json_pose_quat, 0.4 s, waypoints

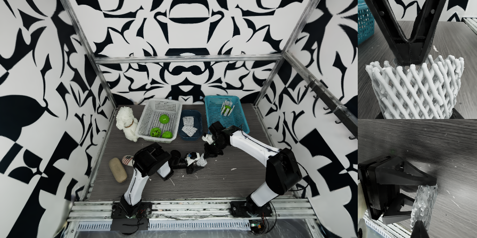R 244 -87 108, -9 44 -89, 17 -88 -45, 0. L 235 -68 41, 13 -97 -20, -99 -13 1, 52. Camera -127 63 907, 63 0 -78, -1 -100 0
{"right": {"position": [0.244, -0.087, 0.108], "rotation": [0.229, -0.968, -0.096, 0.023], "gripper": 0.000}, "left": {"position": [0.235, -0.068, 0.041], "rotation": [0.419, 0.584, -0.508, 0.475], "gripper": 0.052}}

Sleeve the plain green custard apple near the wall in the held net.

{"right": {"position": [0.242, -0.085, 0.106], "rotation": [0.155, -0.983, -0.099, 0.020]}, "left": {"position": [0.236, -0.068, 0.041], "rotation": [0.419, 0.582, -0.510, 0.474], "gripper": 0.053}}
